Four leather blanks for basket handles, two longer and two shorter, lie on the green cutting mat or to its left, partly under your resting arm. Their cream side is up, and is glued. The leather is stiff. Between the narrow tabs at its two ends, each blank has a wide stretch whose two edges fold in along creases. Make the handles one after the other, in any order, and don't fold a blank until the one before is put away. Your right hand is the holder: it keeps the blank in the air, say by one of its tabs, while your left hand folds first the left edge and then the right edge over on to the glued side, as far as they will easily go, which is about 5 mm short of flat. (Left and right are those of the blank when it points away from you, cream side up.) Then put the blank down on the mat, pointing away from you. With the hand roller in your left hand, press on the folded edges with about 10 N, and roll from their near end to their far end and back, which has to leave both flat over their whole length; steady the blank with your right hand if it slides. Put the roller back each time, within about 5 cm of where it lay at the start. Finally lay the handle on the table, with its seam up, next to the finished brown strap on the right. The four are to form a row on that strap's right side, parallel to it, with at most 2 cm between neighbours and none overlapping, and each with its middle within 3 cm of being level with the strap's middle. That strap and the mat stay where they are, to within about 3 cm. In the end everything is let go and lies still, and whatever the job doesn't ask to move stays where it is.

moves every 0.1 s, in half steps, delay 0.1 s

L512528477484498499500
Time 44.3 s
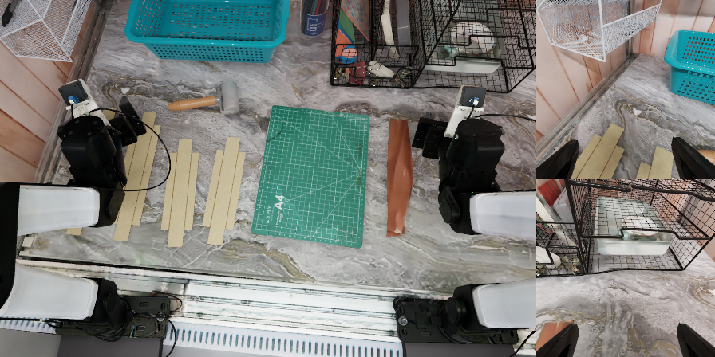C569 R590664345528540587596486476087 L415657350466530589593498536087

L524554454470496501500
L545554438460502499500
L552540431458506500500
L547522436458506498500
L539522438456506498500
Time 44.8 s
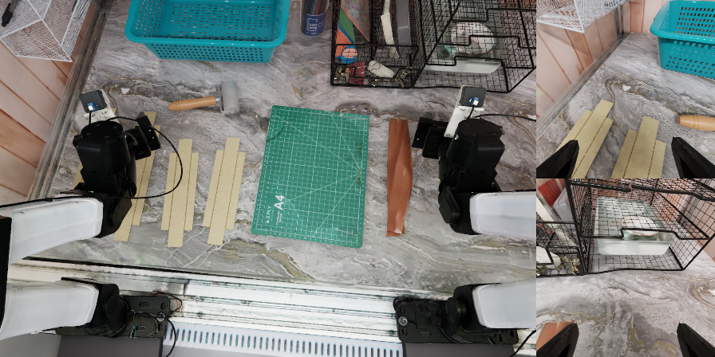C569 R590664345528540587596486476087 L426661342473545585596502529087

L535524441450504498500
L535522441448506498500
L541518434444508497500
L546518428440510497500
L556516421433514494500
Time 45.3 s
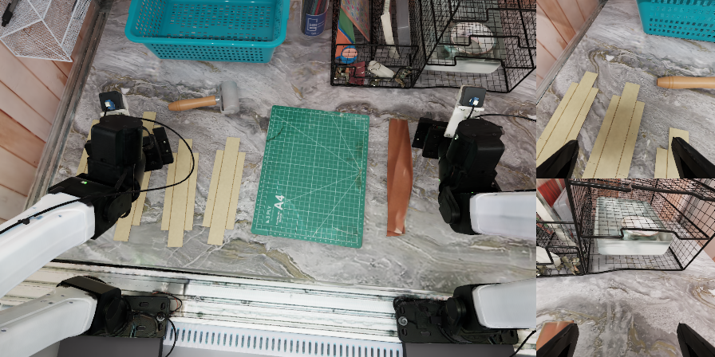C569 R590664345528540587596486476087 L435662334480567572598507521087

L561514415429516494500
L567512410423518492500
L572512406419520493500
L576514405417522491500
L578510405419522491500
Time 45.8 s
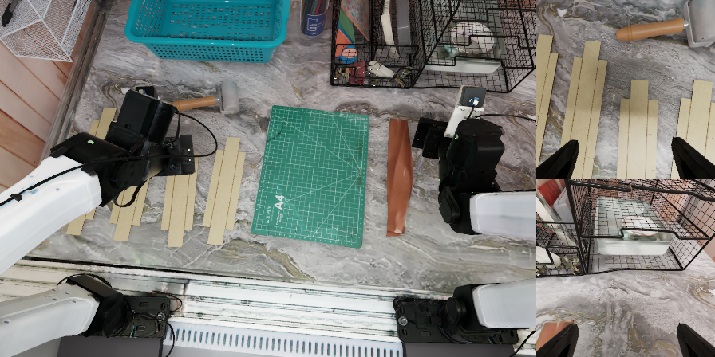C569 R590664345528540587596486476087 L451661324494591542600505503087

L579514417427518492500
L580516429433516492500
L573528436448512496500
L565536442460508497500
L545538438470506503500
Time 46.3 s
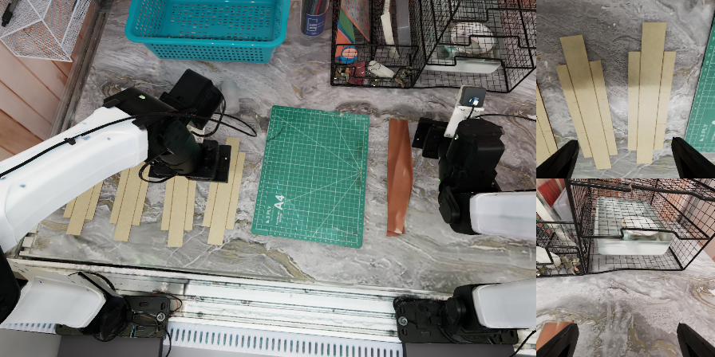C569 R590664345528540587596486476087 L469666315502600509599499488087

L531534443478502506500
L513518461486500505500
L500512474488498505500
L490508481490496505500
L489508483491496507500
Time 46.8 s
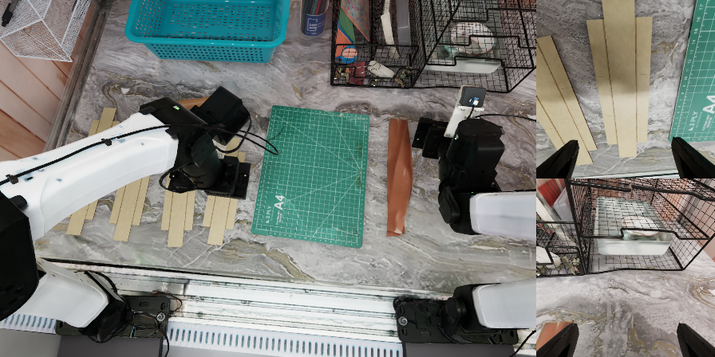C569 R590664345528540587596486476087 L474669310503600503599497486087

L489508483493496507500
L487508485493498507500
L489506485493498507500
L489504487492500505500
L491502489494500504500
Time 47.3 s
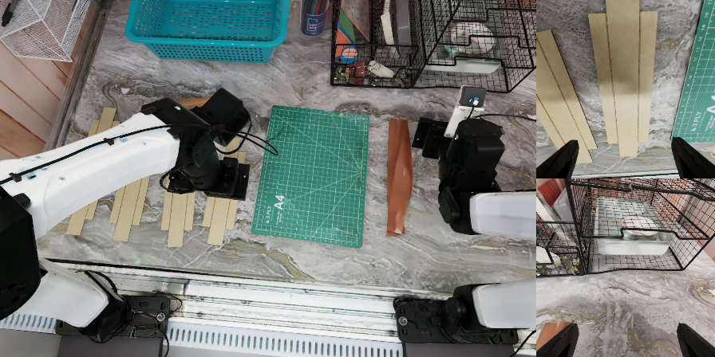C569 R590664345528540587596486476087 L473670309501600501599499487087

L496500494
hold
hold
hold
hold
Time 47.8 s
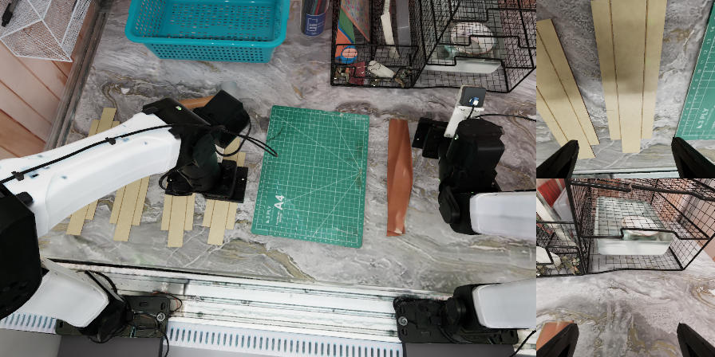C569 R590664345528540587596486476087 L472670308500600499599500487087

hold
L511516507506498496500
L521530512509496493500
L519550506506496496500
L516558501
L512552501502498498500
L510542501
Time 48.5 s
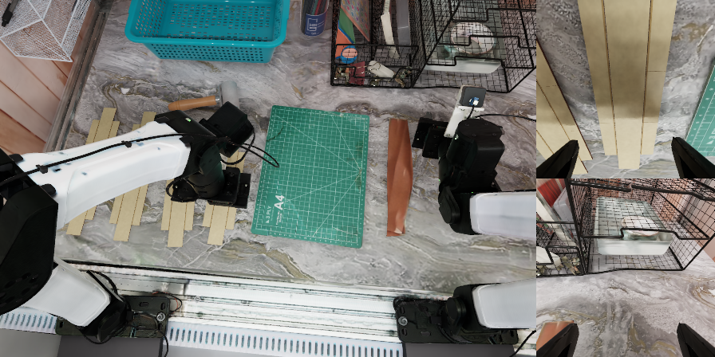C569 R590664345528540587596486476087 L473679307499600498599501489087

L510528505504498496500
L508522503
L508512505
L506506505
L506506505
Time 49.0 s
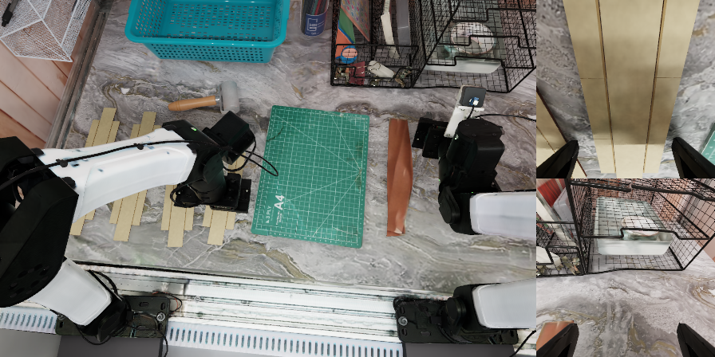C569 R590664345528540587596486476087 L473683307499600498599501489087

L506506505
L506506505
L506506505
L506506505
L506506505
L506506505504500498460
L506506505504500498460
L504506504502500500460
L502504502502500500460
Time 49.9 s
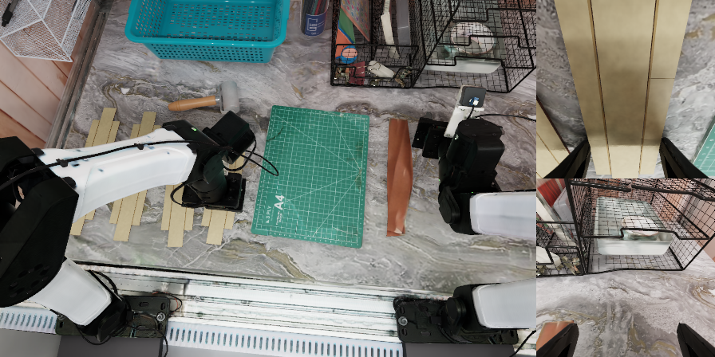C569 R590664345528540587596486476087 L473683307500600498599500490063

L502504502502500500460
L502504502502500500460
L502500500
L502496500
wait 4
L502496502
L502496502
L502496502
L502496502
R491504483496506498500 L499478494498498500490
R481508465492510497500 L495458484494496503490
R451506446489506493500 L503432492496484494490
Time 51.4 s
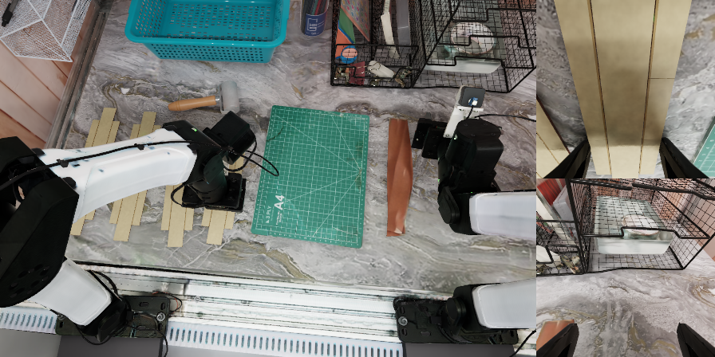C569 R588665344528541587596485476087 L473683306500600498600500490063

R434500433491502491500 L512408499499472484490
R411492421493490489500 L521394514506454471490
R402488412495484486500 L524392520507442465490
R392482409497478484500 L525400530507434461490
R390480409497476484500 L529406540509432459490
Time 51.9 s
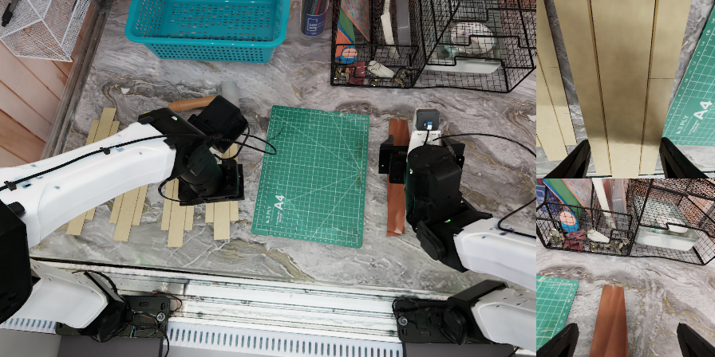C569 R564660330514541590598479494087 L476668308513599502598487514063

R390482411496474482500 L534420543507438461490
R388482415498474482500 L538430545507444465490
R383472422501472484474 L540442549508458471490
R377464424503470486474 L540450551508470477490
R377466424503472486486 L532456541509482483490
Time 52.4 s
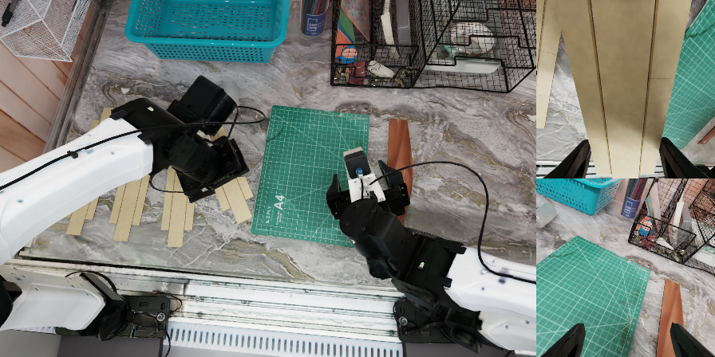C569 R533656311488541590592471525061 L481661313527596510586472542063

R377470424503472486500 L521466530505488488490
R371468425503474490500 L509476517503494492490
R363462427504476498500 L507476513503496494490
R362472454504484502500 L507476513505498494490
R366484477504490506500 L507476515505498494490
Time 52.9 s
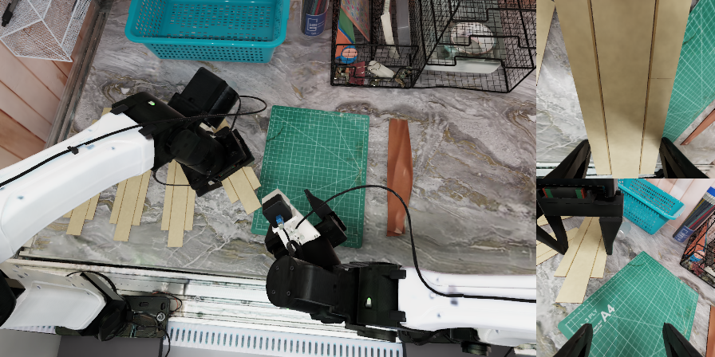C569 R502650295467542584582468548061 L483660315529595511583469546063

R415512517504500502500 L505478514506498496490
R453526540504504500500 L503482510
R484524544504504500500 L498490504
R489518541502504500500 L498494500
R490506523 L498494500
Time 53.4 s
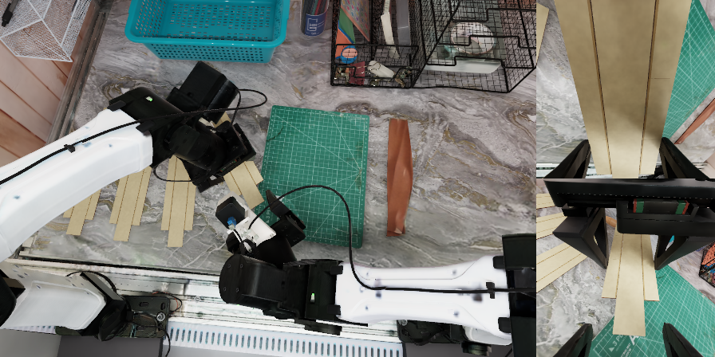C569 R493656300470543585581465546061 L484658317530594513582467546063

R491500511 L498496500
R490498503 L498496500
R492498501
R494500501
R494500503
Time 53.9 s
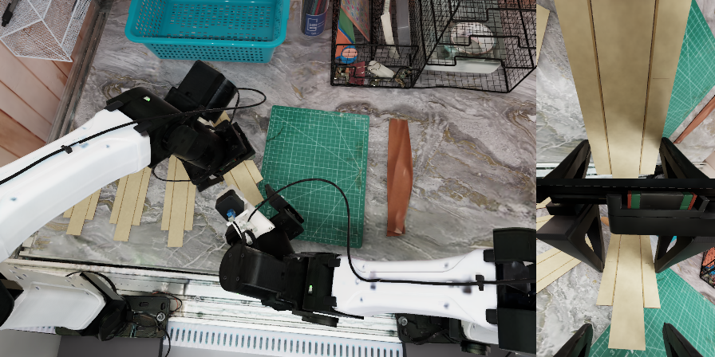C569 R492656301470543585581465547061 L484657317531594514582466546063

R494500503
R496500502
R496496500
R498496500
R498496500
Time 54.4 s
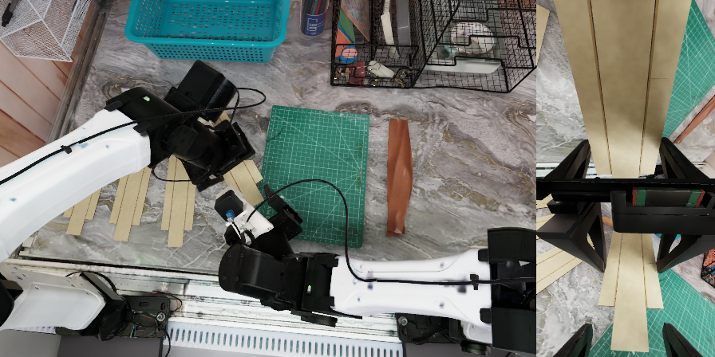C569 R492656302469542585581465547061 L484657317531594514582466546063

R498496502
R498496502
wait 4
R504502500
R506504501
R506504501
R508504501
R508504499
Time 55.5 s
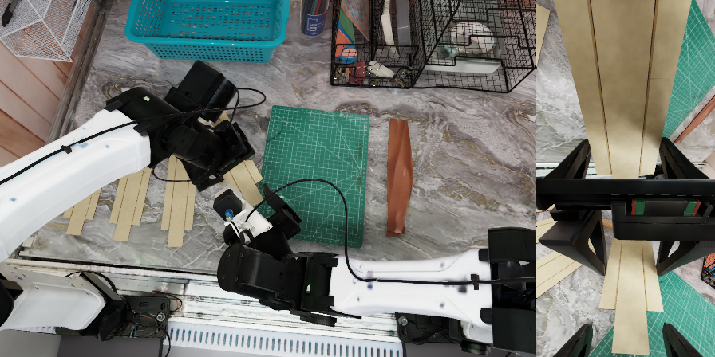C569 R491656302469542585581466547061 L484657317531594514582466546063

R508506497
R508506497
R508506499
R508506499
R508506497
R504502500
hold
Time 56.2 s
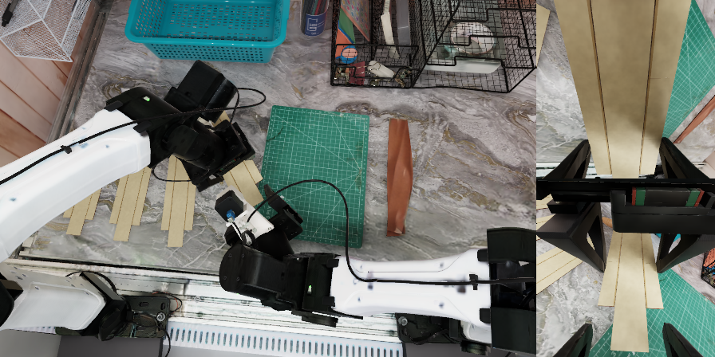C569 R492657301469542585581465547061 L484657317531594514582466546063

hold
hold
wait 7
R500498498500500500460
R500498500500500500460
R500500500500500500460
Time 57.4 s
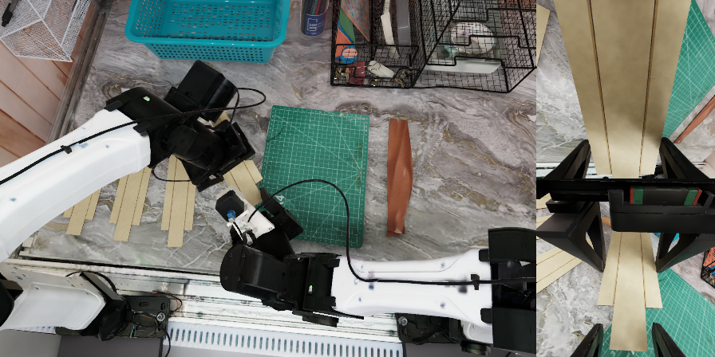C569 R492656302469542585581465547029 L484657317531594514582466546063

R500500498500500500472
R500500498500500500472
R500500500500500500472
L500500500500500500524
L500500500500500500524
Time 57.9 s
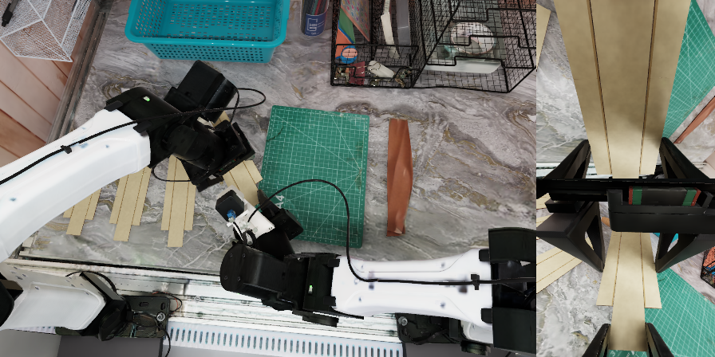C569 R492656302469542585581465547029 L484657317531594514582466546064

L500500500500500500522
hold
hold
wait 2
R496500498495500510490 L507492507509504493500
R494498497492500519490 L511486513517506489500
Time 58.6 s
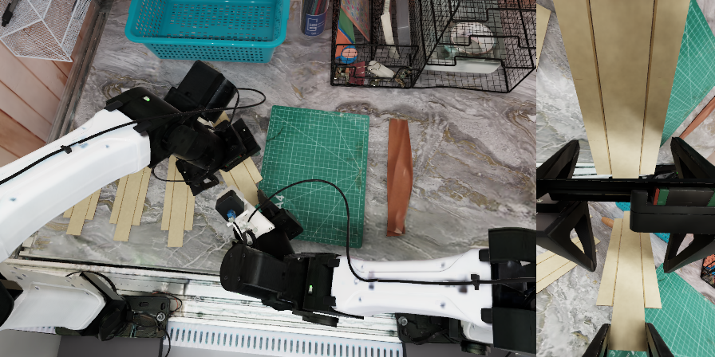C569 R492657301469542585581465547029 L484657317531594514582466546085

R494498499486500527490 L511486513522506480500
R496498498485500533490 L511488513524506474500
R496498500481500538490 L511490511521504468500
R494498499479500540490 L515490513521506466500
R490496499480500544490 L521484516523506466500
